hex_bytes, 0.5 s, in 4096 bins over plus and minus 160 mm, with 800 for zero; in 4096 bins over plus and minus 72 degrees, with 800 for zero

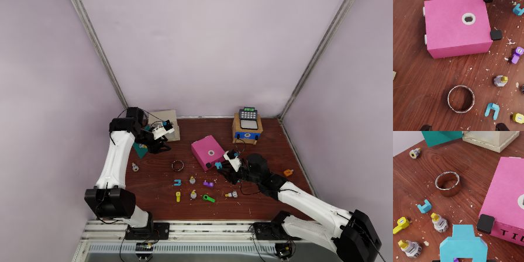R 110 696 348, -78 43 45, 58 22 79, 32. L -152 596 425, 60 76 26, 38 2 -92, 50. Camera 873, -1 77 64, 100 2 0

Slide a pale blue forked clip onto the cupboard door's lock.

AA97A16988F59CA56BFFFC42BE89C569A987A53766
